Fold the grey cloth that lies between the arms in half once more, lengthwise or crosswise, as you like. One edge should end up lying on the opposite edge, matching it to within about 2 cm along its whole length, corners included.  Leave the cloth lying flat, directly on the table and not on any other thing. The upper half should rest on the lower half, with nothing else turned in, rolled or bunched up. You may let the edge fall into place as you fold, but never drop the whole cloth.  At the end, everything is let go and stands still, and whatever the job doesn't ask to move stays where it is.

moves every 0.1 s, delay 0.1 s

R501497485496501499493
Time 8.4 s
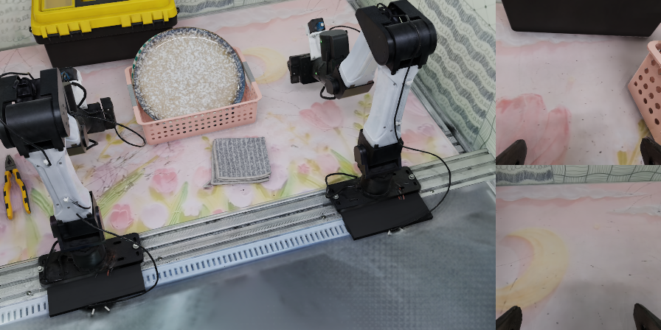C550 R537733530472545585596505529090 L408732486497549587599491509089

R502495470493502498493
R500491446487503497483
R499491429482505496486
R496501418476507494479
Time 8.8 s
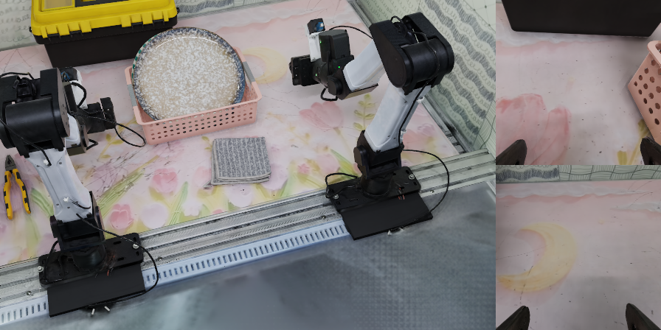C550 R535727521472548583595505530074 L408732486497549587599491509089

R498514412470510491486
R498526411466513488478
R498522415467515486485
R496517420470518486476
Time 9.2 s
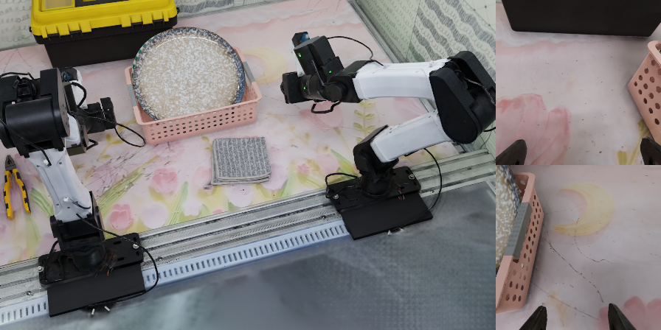C550 R525726493471566569595509531047 L408732486497549587599491509089

R494515426472520485484
R489518434473521485491
R485521439474521486500
R490518456479519490500
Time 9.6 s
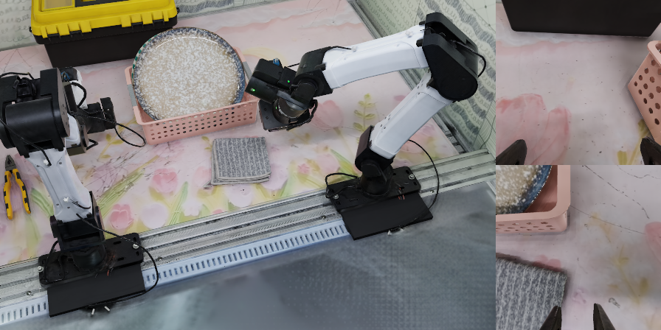C550 R514732465489589544598501521027 L408732486497549587599491509089

R492512469483516494500
R500506483489512496500
R504502490493507497500
R506499494496504497500
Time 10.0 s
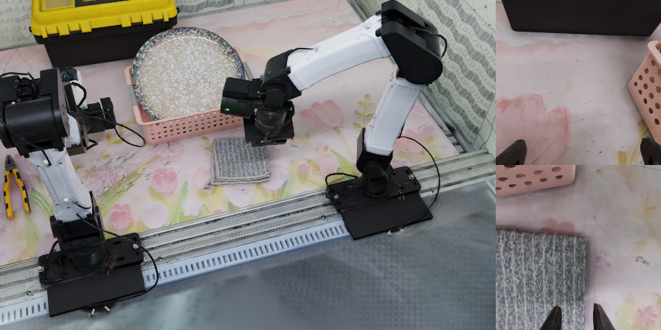C550 R510736458496594534600500510027 L408732486497549587599491509089

R506498497498502497500
R505497498499502497500
R504497498
R504498499
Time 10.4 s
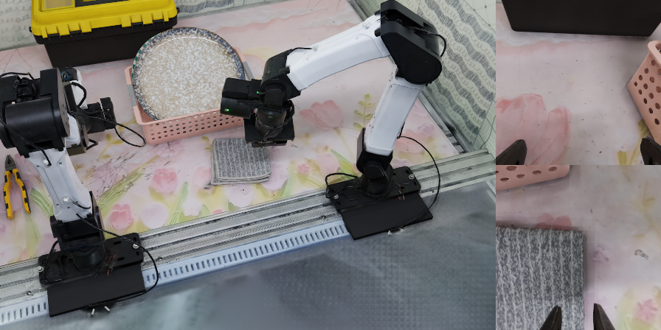C550 R511736457498595532600500507027 L408732486497549587599491509089

R503499499
R503500499
hold
hold
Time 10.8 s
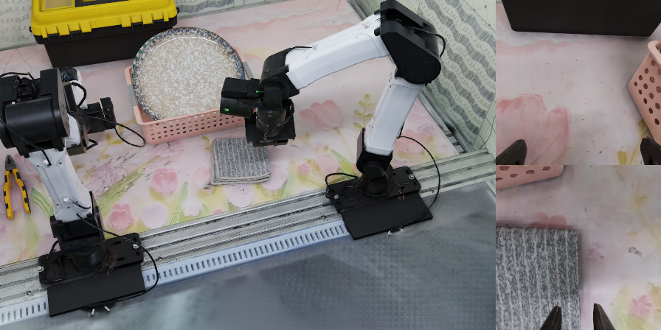C550 R512735457500595531600498506027 L408732486497549587599491509089

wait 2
R498506505
R497513509500499501500
R496522511
R498530511500498501500
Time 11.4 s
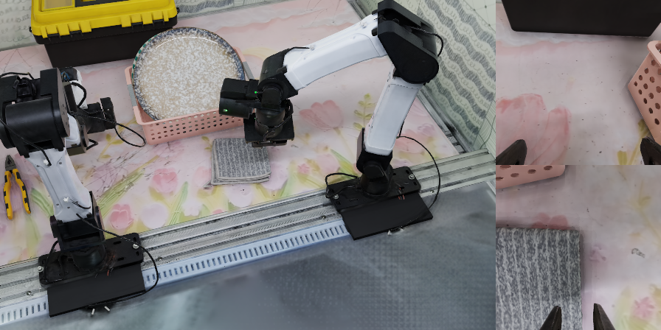C550 R511737458500595532600499506027 L408732486497549587599491509089

R499529507
R499524505
R497516504
R498512503
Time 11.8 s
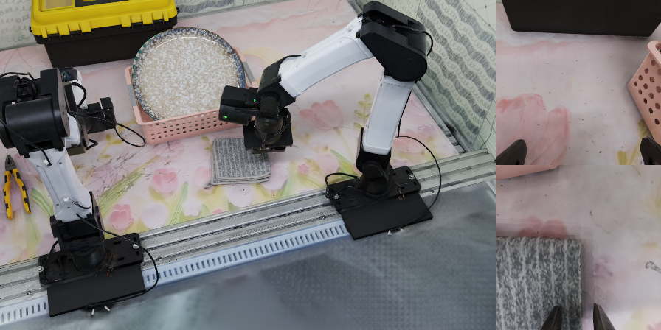C550 R511744460500595531600498507027 L408732486497549587599491509089

R500508503
R502507502
R504506502
R505506502
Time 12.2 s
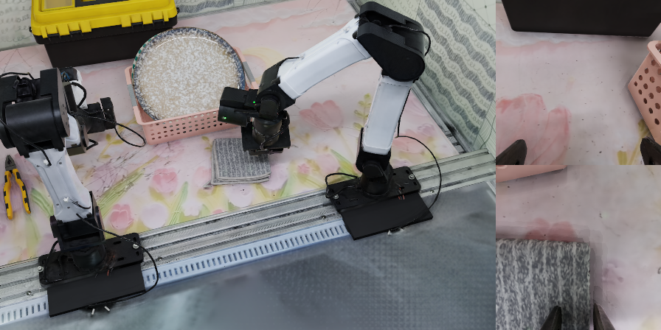C550 R510745460498595532600500508027 L408732486497549587599491509089

R506506501
R505505501500499498473
R505504501500500498473
R505503500500500498488
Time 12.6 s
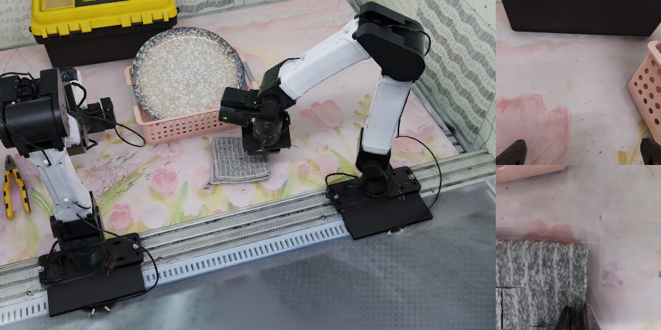C550 R510746460498595532600499508009 L408732486497549587599491509089

R503502499500500499492
R503502499500500499492
R503501499500500499492
R502501500
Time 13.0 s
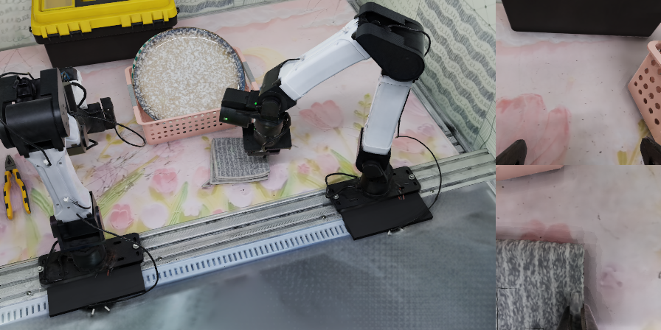C550 R510746460498595532600500508009 L408732486497549587599491509089

R502501500
R502501500
R502501499
R502501500
R502500500
R502500500
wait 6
R499488499
R496476499
R488463499
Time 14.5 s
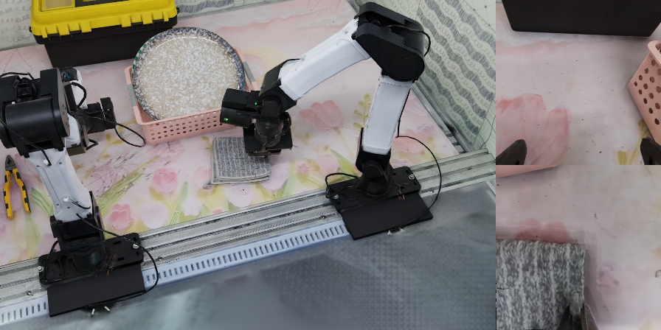C550 R512746460500595531600497508009 L408732486497549587599491509089

R477453500500500503492
R465452499501500503492
R461456497502500499492
R458471494502501493492
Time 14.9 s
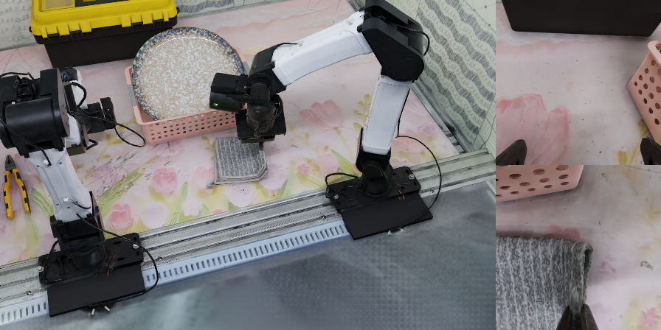C550 R505733460502595531599494509009 L408732486497549587599491509089

R457482495503501489492
R457496496503502488492
R458504497504502489492
R462512498504502490492
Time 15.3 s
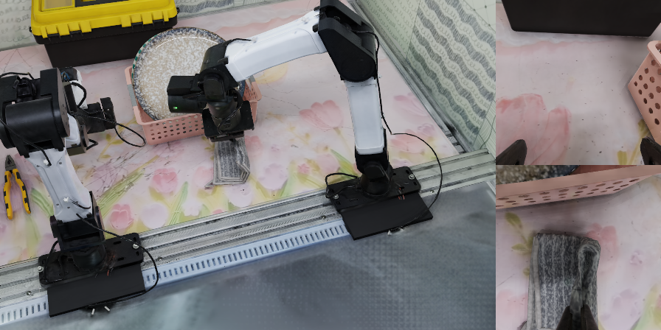C550 R491733458517594531597479510009 L408732486497549587599491509089

R465516498505501491492
R469515498505501492492
R473513498505501493492
R481504499504501497492
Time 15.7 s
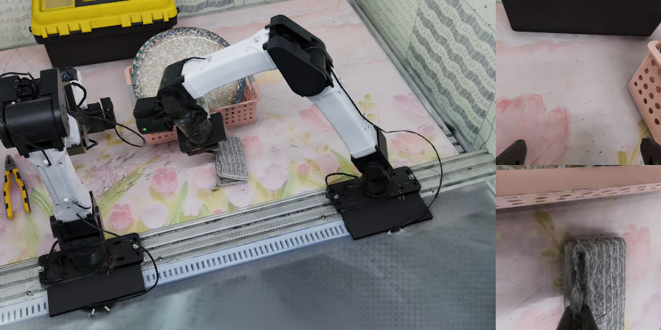C550 R482741458530590532593466510009 L408732486497549587599491509089

R487497500504501501492
R492492500503501502492
R491491500503501503492
R490492500503501504492
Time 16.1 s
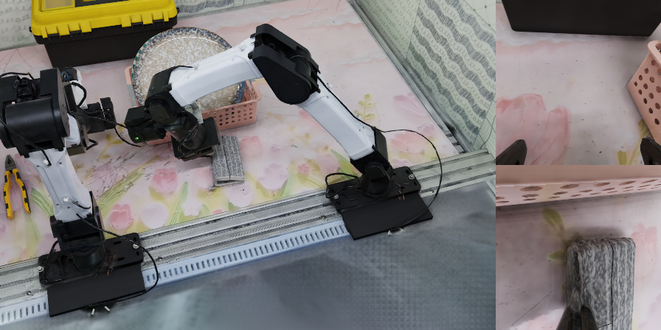C550 R481742457533589532592463509009 L408732486497549587599491509089

R490494500503500504492
R492495500503500503492
R494497500502500503492
R497498501
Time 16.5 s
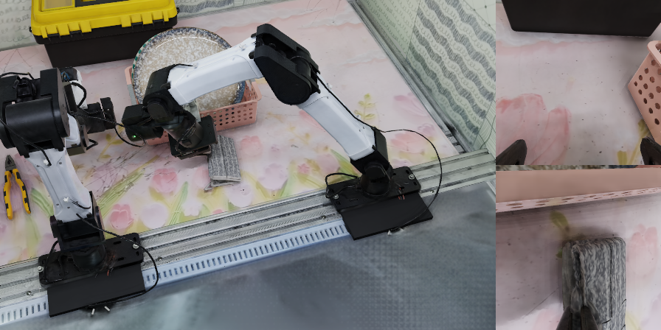C550 R479741457531589534593465508009 L408732486497549587599491509089

hold
hold
hold
R499501500500500501522
R499501500500500500522
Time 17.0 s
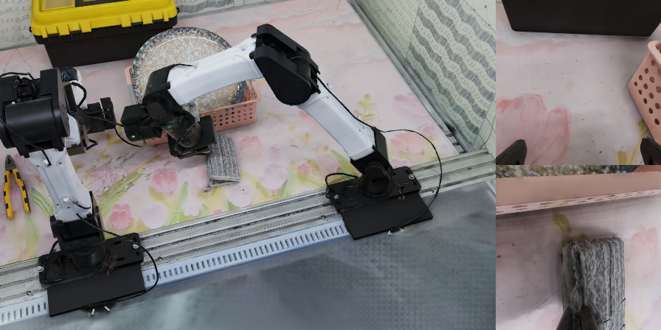C550 R479740457530589534594465508010 L408732486497549587599491509089

R498497500500500501537
R498492500500500502521
R499477495499500507536
R500463490499500512526
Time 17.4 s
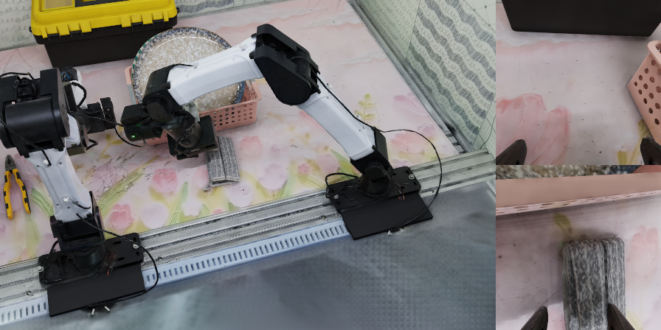C550 R479740457530589535594466507061 L408732486497549587599491509089

R504449483498500517528
R505442476498500519515
R505454477497500516508
R504470481496501512500
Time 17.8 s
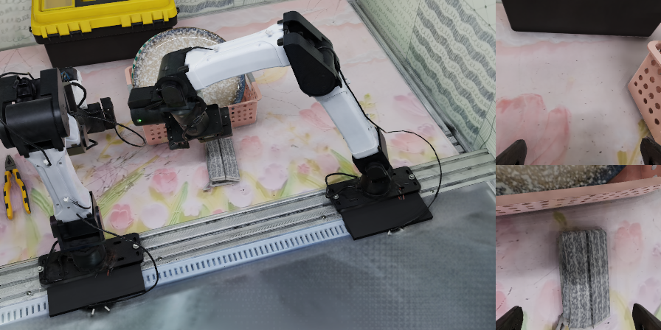C550 R479726454516592536598480508088 L408732486497549587599491509089

R505489488496501506500
R503497492496501503500
R500498493496501503500
R499496493497500503500
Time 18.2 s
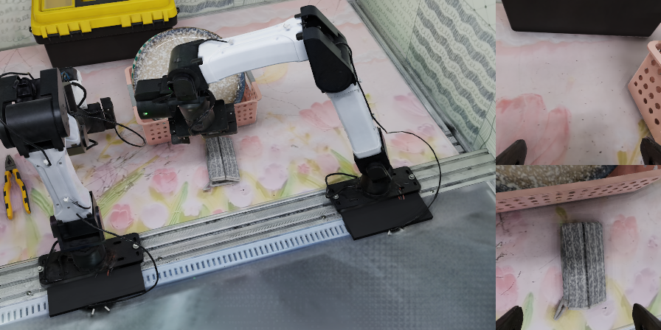C550 R481722451512593536599485508088 L408732486497549587599491509089

R499496493497500503500
R499496494497500503500
R499496495497500503500
R500496497
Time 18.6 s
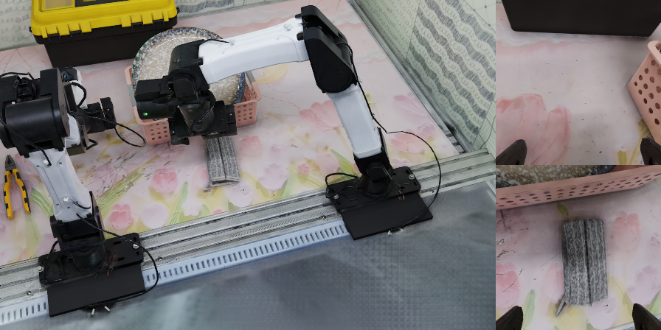C550 R480722450510593534599486508088 L408732486497549587599491509089

R500497498
hold
hold
hold
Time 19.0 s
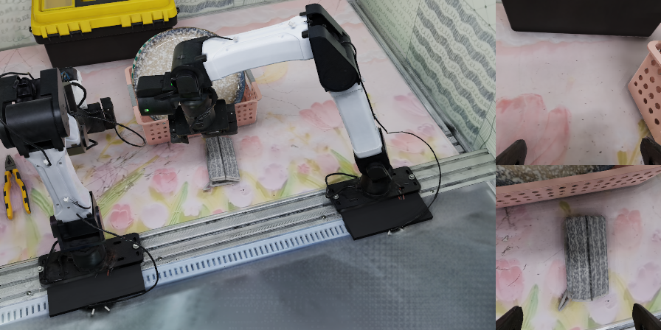C550 R480721450508594533599488508088 L408732486497549587599491509089

hold
hold
hold
hold
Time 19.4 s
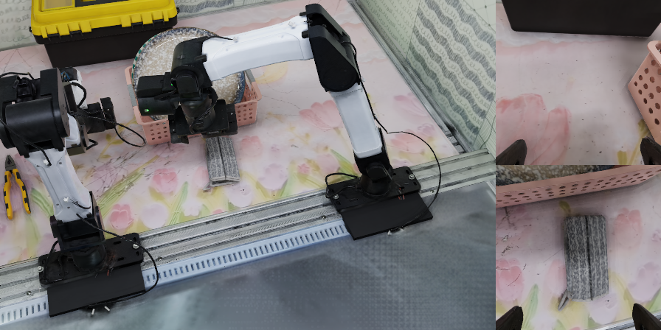C550 R480721450509594533599488508088 L408732486497549587599491509089

hold
hold
hold
hold
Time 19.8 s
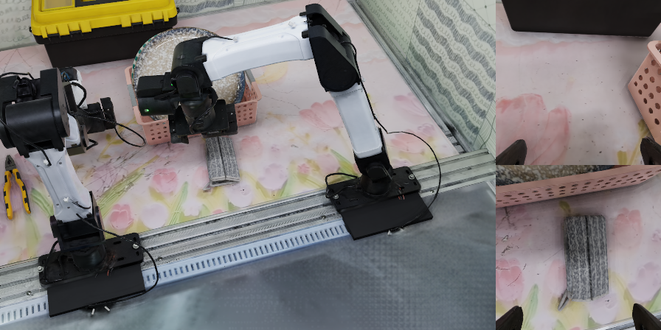C550 R480721450509594533599488508088 L408732486497549587599491509089

hold
hold
hold
hold
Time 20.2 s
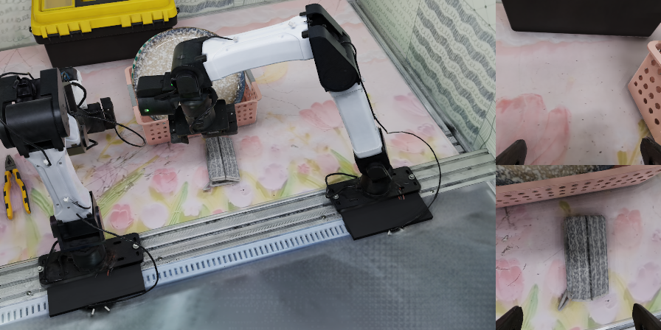C550 R480721450509594533599488508088 L408732486497549587599491509089

done
